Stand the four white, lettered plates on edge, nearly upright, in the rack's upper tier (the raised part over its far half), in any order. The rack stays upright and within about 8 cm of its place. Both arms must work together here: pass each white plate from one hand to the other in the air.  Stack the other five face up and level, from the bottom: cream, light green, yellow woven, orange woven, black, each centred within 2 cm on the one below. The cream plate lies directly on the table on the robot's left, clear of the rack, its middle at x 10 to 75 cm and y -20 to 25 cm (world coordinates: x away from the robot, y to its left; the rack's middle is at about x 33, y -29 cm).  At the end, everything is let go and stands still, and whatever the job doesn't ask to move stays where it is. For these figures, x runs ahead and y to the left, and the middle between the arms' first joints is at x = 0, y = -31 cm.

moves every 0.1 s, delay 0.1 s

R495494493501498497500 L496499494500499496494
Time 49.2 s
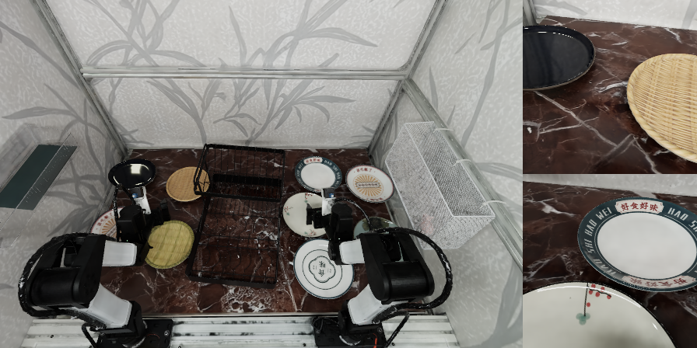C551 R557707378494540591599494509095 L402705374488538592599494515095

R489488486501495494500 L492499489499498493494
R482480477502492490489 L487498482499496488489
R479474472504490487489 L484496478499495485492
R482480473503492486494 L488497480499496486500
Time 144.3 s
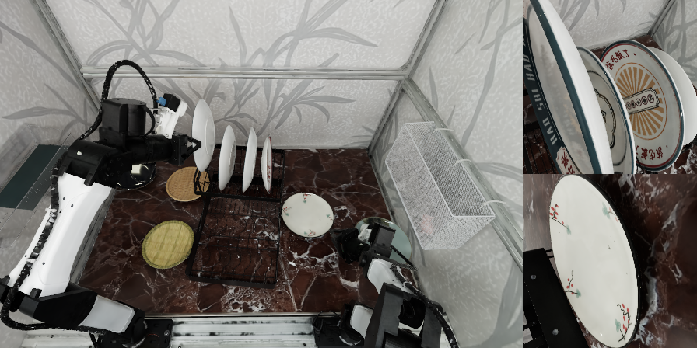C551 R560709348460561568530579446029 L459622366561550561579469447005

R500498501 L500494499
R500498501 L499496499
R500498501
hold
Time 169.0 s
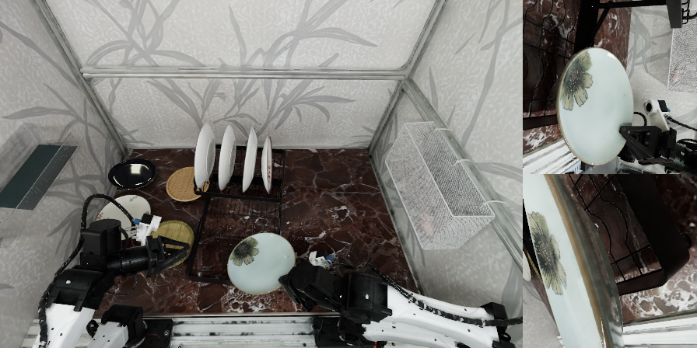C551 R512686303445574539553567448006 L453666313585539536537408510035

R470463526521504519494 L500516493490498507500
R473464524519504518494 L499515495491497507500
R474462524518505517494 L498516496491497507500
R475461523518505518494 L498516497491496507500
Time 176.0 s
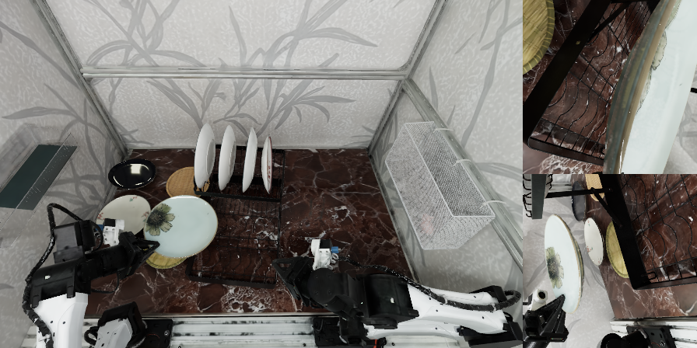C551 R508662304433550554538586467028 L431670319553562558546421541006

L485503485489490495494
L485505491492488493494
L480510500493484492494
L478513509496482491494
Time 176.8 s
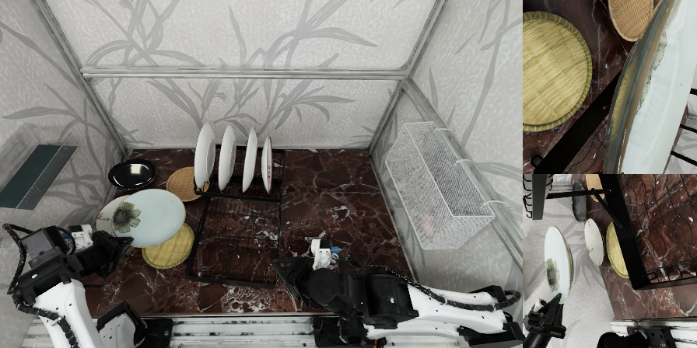C551 R508662304433550554538586467028 L414672324531562572534422553006

L477527520498481492494
L473527523499480493494
L474527522500481493494
L472527523500480494494
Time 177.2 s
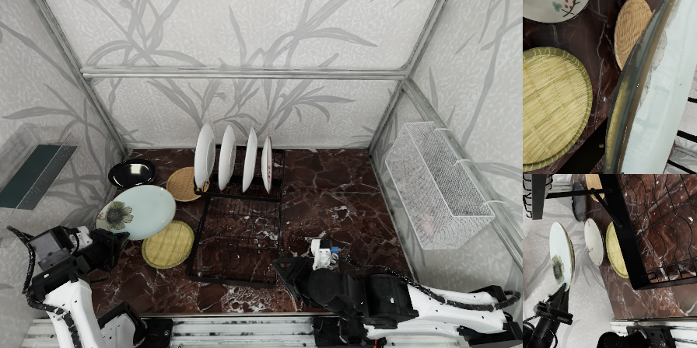C551 R508662304433550554538586467028 L407678332521559578522419555006

L469528525501479495494
L471525524501480495494
L467525525502479496494
L465523524503478497494
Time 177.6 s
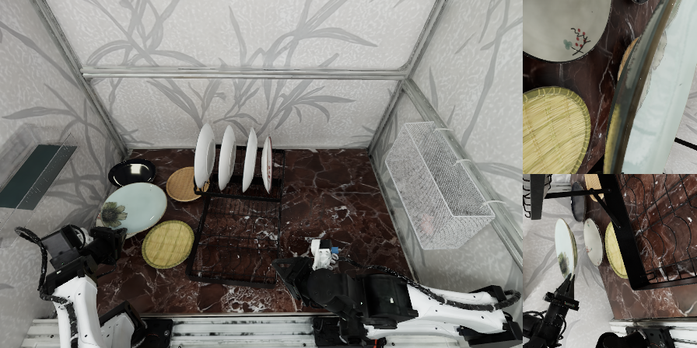C551 R508662304433551554538586467028 L400686339511557581510418556006

L466520523504479498494
L474512516503484499494
L475509513503486499494
L477507511503487499494
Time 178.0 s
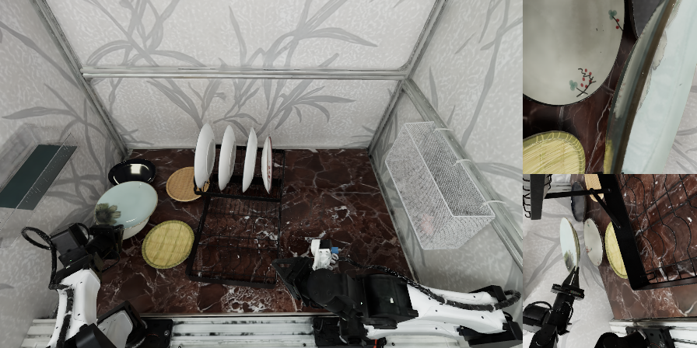C551 R508662304433551554538586467028 L393692346500555584500416555006

L478511510501488499494
L480513506500489498494
L482513504499490499494
L485511503500491499494
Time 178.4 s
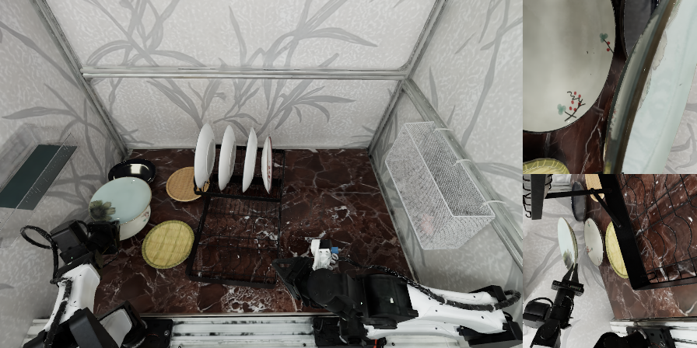C551 R508662304433550554538586467028 L389693350495552585496414552006

L485511502499491499494
L485512501499491499494
L485512501499491499494
L486512499498491499494
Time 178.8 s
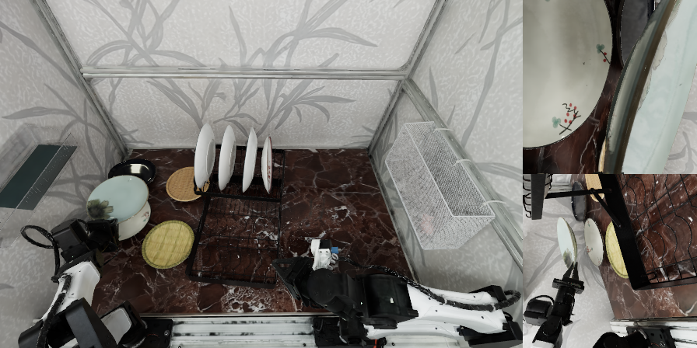C551 R508662304433550554538586467028 L386693352492550586494414550006

L489511498498492499494
L490510496498493499494
L492510496497494498494
L493511495497494498494
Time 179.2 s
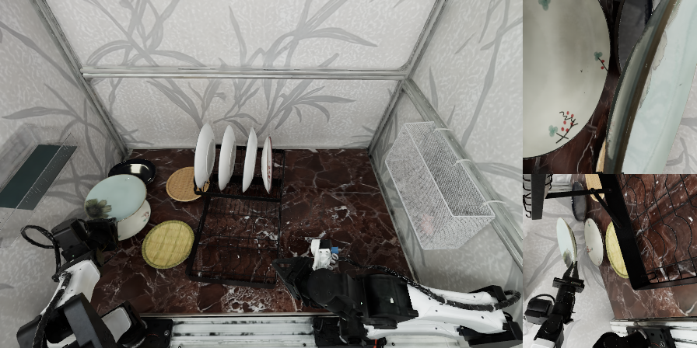C551 R508662304433550554538586467028 L385694353490549586494413549006

L493511495497494498494
L493511495497494498494
L494510495497495499494
L496507496498496499494
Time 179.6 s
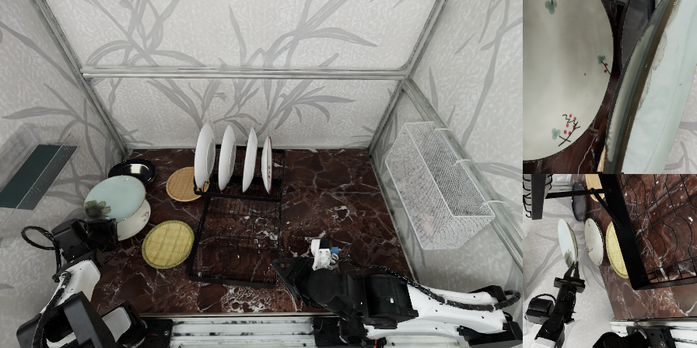C551 R508662304433550554538586467028 L384695353489550586491414550006

L498503498
hold
hold
hold
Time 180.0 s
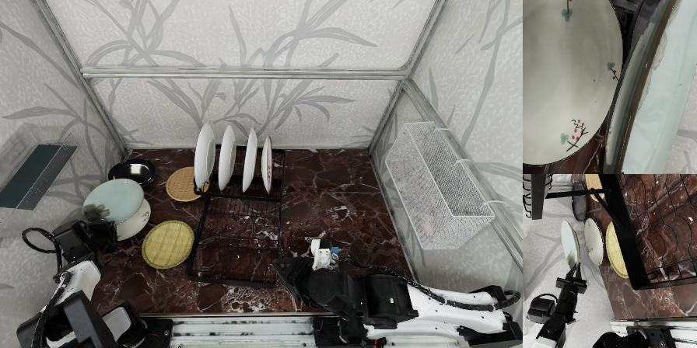C551 R508662304433550554538586467028 L383697352486552584489415551006

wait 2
L500509500499500500494
L498518499499500499494
L497530499498499498494
L496536498497499497494
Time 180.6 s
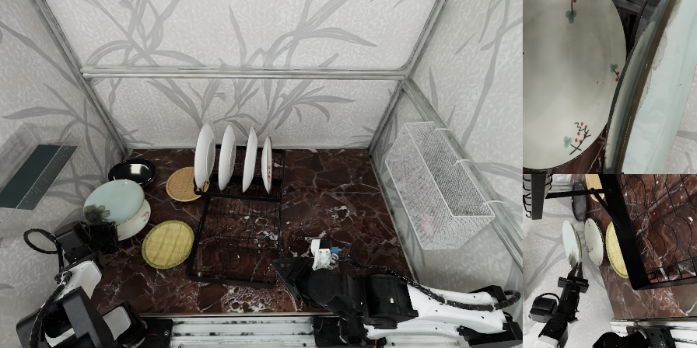C551 R508662304433550554538586467028 L383700352486553584488415551006

L496533499
L495526501501499499494
L495517503
L496511505504501502494
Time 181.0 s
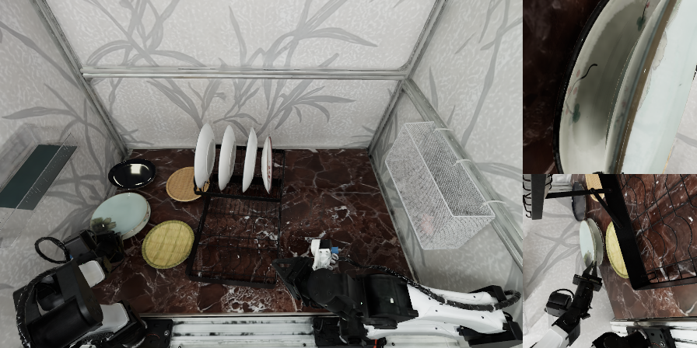C551 R508662304433550554538586467028 L382713350487559580483419556006

L497507505504501502494
L498506505503501501494
L499503503
L500501502
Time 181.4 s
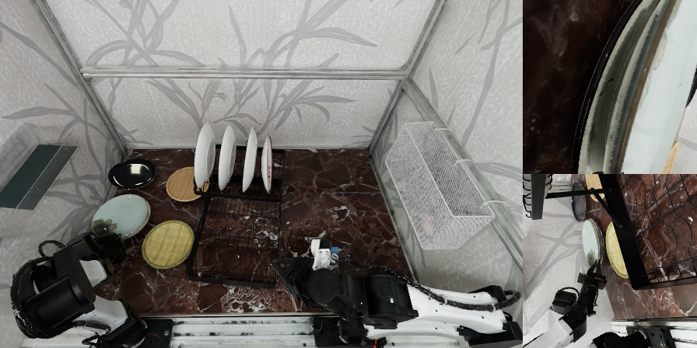C551 R508662304433550554538586467028 L381717351486557581484418555006

L501500500501501500514
L502501500501501500512
L503503499500501499510
L505509495497501497500
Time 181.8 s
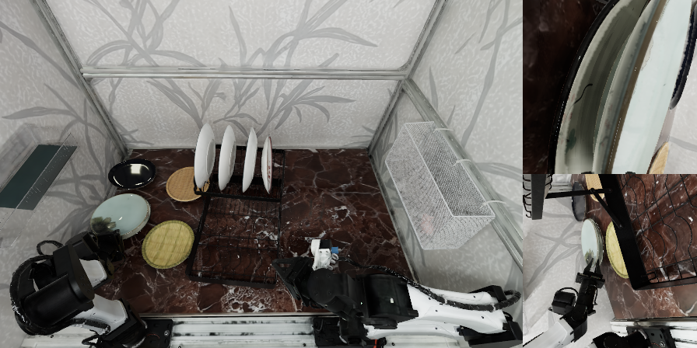C551 R508662304433550554538586467028 L380714353484552584487415551018

L506512494495501496500
L506512494495501496500
L506509494495501496500
L505506494495501496500
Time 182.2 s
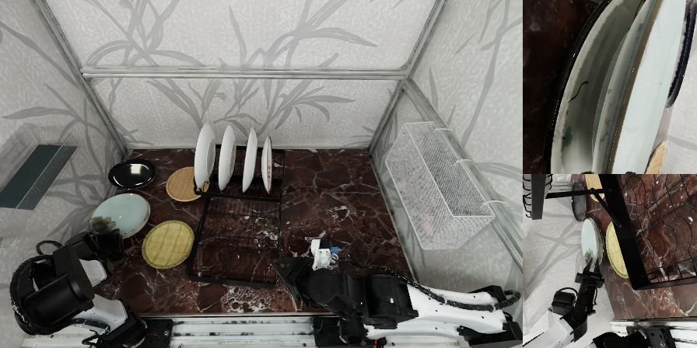C551 R508662304433550554538586467028 L380714353485552584487415550018

L504504495493500497500
L502501497491500498500
L500498499490500499500
L498498500489500499500
